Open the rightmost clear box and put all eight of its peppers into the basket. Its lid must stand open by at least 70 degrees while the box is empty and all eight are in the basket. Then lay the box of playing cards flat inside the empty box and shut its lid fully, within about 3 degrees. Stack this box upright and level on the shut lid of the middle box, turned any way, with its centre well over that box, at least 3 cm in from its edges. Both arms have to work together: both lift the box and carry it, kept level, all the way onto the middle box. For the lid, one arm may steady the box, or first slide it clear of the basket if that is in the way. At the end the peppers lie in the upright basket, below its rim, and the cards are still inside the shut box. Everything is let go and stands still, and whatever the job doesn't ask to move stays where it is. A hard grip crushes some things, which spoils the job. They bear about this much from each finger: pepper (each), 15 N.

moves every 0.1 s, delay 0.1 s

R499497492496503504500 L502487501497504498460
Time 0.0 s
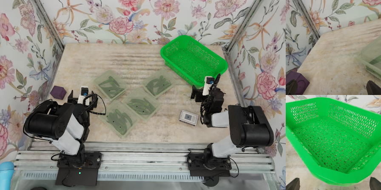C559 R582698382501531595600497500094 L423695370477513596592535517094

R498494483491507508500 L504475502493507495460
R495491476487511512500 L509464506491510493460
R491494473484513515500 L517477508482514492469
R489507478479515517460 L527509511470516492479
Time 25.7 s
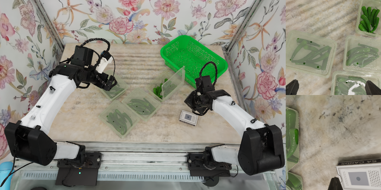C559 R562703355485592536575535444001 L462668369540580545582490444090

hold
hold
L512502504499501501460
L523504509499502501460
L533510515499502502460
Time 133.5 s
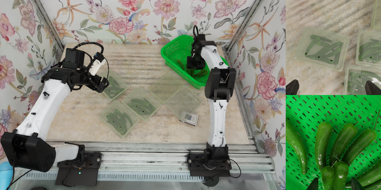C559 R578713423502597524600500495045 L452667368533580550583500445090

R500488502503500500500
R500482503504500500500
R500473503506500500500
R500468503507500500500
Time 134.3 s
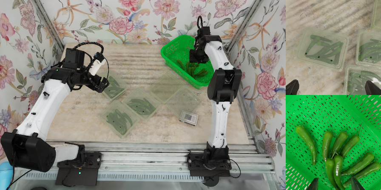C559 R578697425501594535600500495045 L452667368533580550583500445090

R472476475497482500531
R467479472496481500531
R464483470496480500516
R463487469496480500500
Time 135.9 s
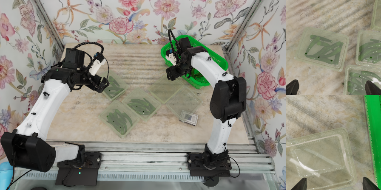C559 R543692393482594528585500553075 L452667368533580550583500445090

R481513494502489502500
R482513493502489501500
R485510494501491501500
R487509494501492501500
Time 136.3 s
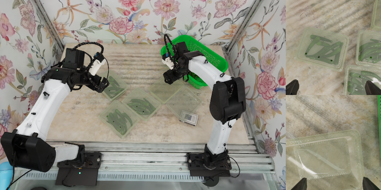C559 R540695392480594528581500559075 L452667368533580550583500445090

R488509494500493501500
R488511493500492501500
R487512493499492501500
R487512492499492501500
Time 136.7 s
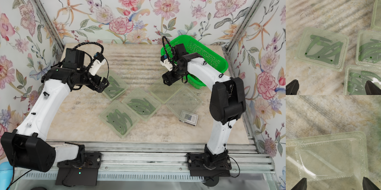C559 R538697391479594528579499561075 L452667368533580550583500445090

R488510493500493501500
R490509494499494501500
R492506495499495501500
R492504496499495501500
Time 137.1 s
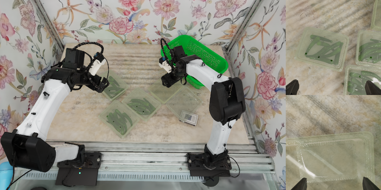C559 R537699390478593528577499563075 L452667368533580550583500445090

R493504496499495501500
R493504496499495501500
R494504496499496501500
R496504497
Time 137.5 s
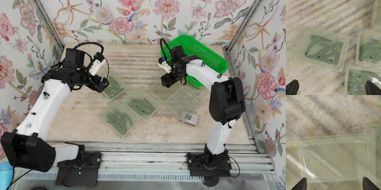C559 R536699390476593527575500566075 L452667368533580550583500445090

R498504498
R500503499
R500504499
R500503499
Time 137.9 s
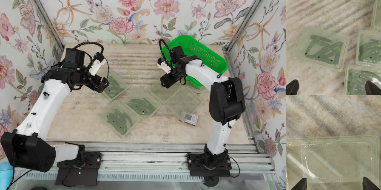C559 R535699389475593527574501567075 L452667368533580550583500445090

R500503499
R500502500
R500502500
R501502500
R501502500
R501502500
R500502500
R501502500
R501502500
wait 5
R497511502
R493520504500499499500
R489528505
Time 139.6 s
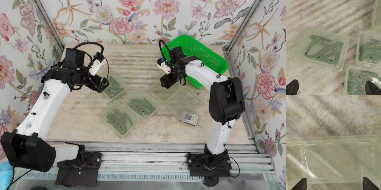C559 R535702389475593526574501567075 L452667368533580550583500445090

R487531506500498500500
R487526509
R488521511
R487517513
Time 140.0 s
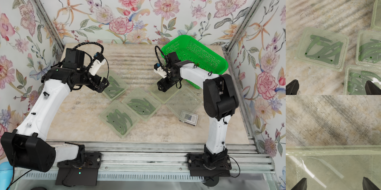C559 R531711390476594523572502569075 L452667368533580550583500445090

R487515513
R487511515
R486504518503501501500
R485496522504501501500
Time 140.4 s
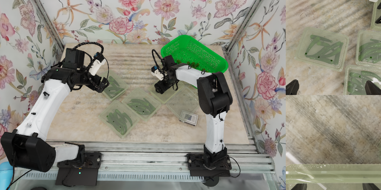C559 R528718392476594522572502569075 L452667368533580550583500445090

R485492522504501501500
R487493520503501500500
R489495517
R490497514
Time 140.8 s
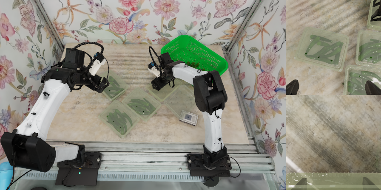C559 R524718398474593526572501570075 L452667368533580550583500445090

R490497513
R497489505
R504481497
R510474491
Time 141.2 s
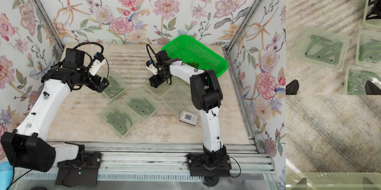C559 R521718401474593525572501570075 L452667368533580550583500445090

R512465490
R515456486501499499500
R516451484501497498500
R521453479499495496500
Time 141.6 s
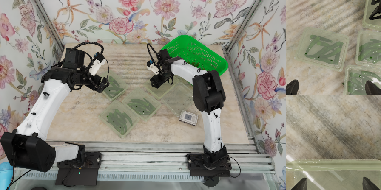C559 R523711397475594523571501570075 L452667368533580550583500445090

R525457475498494494500
R528461471497493493500
R530462469497492493500
R532467465497491493515
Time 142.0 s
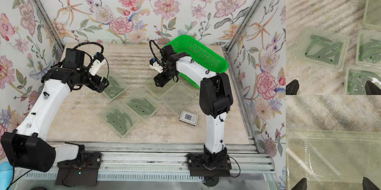C559 R528702391478595520567500574075 L452667368533580550583500445090

R533471463497491493515
R534476461496491493508
R534479462497491493500
R534484462497491493500
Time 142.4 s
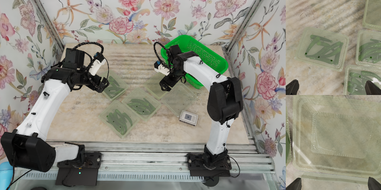C559 R536696381481597515561500579089 L452667368533580550583500445090

R534487462497491493500
R534490462497491493500
R534492462497491493500
R533494462497491493500
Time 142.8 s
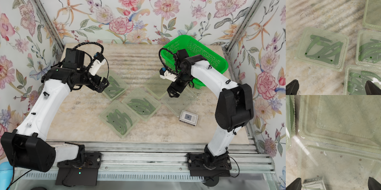C559 R545695371486599510555500583089 L452667368533580550583500445090

R533495463498491493500
R532497463498491493500
R533498463497491493500
R531498465497491493500
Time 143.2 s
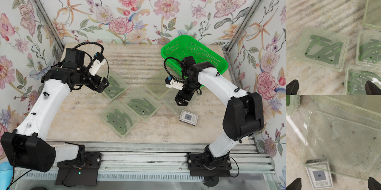C559 R553696359491599505549500587089 L452667368533580550583500445090

R529498468497491494500
R524497473498492495500
R520496477498493495500
R518495479498494496500
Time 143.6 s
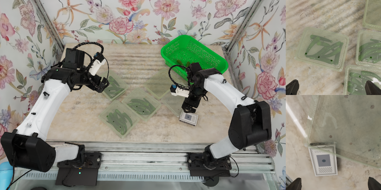C559 R560698351495600502542500591089 L452667368533580550583500445090

R516495481498495496500
R514495484498497497500
R512494485499497497500
R512494486499498497500
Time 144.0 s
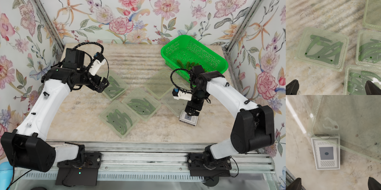C559 R563698348497600501539500592089 L452667368533580550583500445090

R512494485498498497500
R512494485498498497500
R512495484498498497500
R511495485498498498500
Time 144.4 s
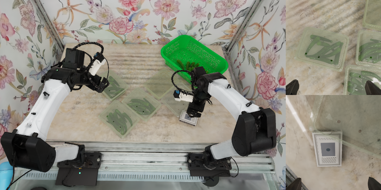C559 R565698346499600501537500593089 L452667368533580550583500445090

R510494488498498498500
R508494490
R506494491
R506494491
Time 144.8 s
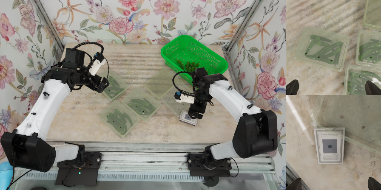C559 R566698345499600501536500593089 L452667368533580550583500445090

R506494491
R506494491
R505495493
R503497495
